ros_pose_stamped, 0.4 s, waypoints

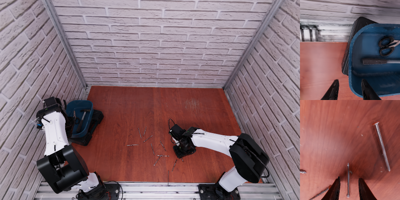R 189 -134 18, -1 -1 -100, 35 -94 0, 28. L 249 483 166, 13 21 -97, 99 2 13, 35. Camera -106 74 887, 63 -2 -78, 0 -100 3
right_pose: {position: {x: 0.1892, y: -0.1336, z: 0.0180}, orientation: {x: 0.984, y: 0.176, z: -0.006, w: 0.003}}
right_gripper: {position: 0.0280}
left_pose: {position: {x: 0.2492, y: 0.4830, z: 0.1665}, orientation: {x: -0.689, y: -0.714, z: -0.120, w: 0.028}}
left_gripper: {position: 0.0354}

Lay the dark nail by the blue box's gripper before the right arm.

right_pose: {position: {x: 0.1852, y: -0.1336, z: 0.0040}, orientation: {x: 0.985, y: 0.171, z: 0.001, w: 0.006}}
right_gripper: {position: 0.0094}
left_pose: {position: {x: 0.2492, y: 0.4830, z: 0.1665}, orientation: {x: -0.691, y: -0.713, z: -0.115, w: 0.025}}
left_gripper: {position: 0.0359}
